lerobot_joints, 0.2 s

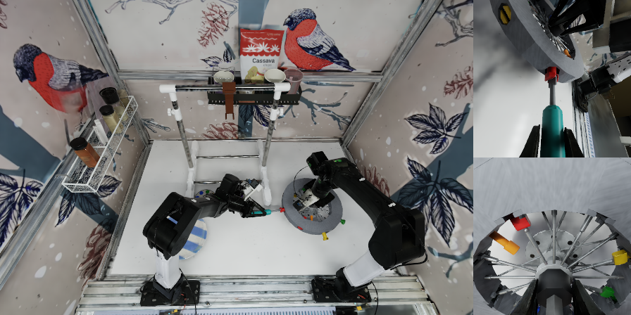R joints 14 95 79 -73 1 -109, 292 -238 131, 2 0 -100, 84 55 2, 32. L joints -32 107 52 13 63 -11, 260 -34 109, -19 -93 -31, -67 -11 73, 21. Camera -93 87 894, 63 -2 -77, -1 -100 1
{"right_j1.pos": 14.3, "right_j2.pos": 95.2, "right_j3.pos": 78.8, "right_j4.pos": -72.5, "right_j5.pos": 1.1, "right_j6.pos": -109.3, "right_grip.pos": 32, "left_j1.pos": -32.4, "left_j2.pos": 107.1, "left_j3.pos": 52.2, "left_j4.pos": 13.1, "left_j5.pos": 63.3, "left_j6.pos": -11.0, "left_grip.pos": 21}

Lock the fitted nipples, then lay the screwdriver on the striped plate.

{"right_j1.pos": 16.1, "right_j2.pos": 95.2, "right_j3.pos": 78.7, "right_j4.pos": -72.3, "right_j5.pos": 0.9, "right_j6.pos": -107.3, "right_grip.pos": 0, "left_j1.pos": -32.4, "left_j2.pos": 107.1, "left_j3.pos": 52.2, "left_j4.pos": 13.1, "left_j5.pos": 63.0, "left_j6.pos": -11.1, "left_grip.pos": 0}
